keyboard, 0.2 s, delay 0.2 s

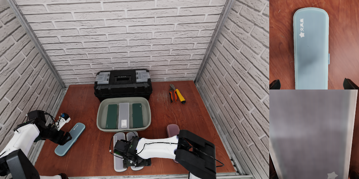R -10 808 200, 1 100 7, 100 -2 6, 87. L -433 730 324, 15 94 31, 90 0 -43, 87. Camera 822, -2 73 68, 100 3 0

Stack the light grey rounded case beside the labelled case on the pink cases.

R> s1 x34
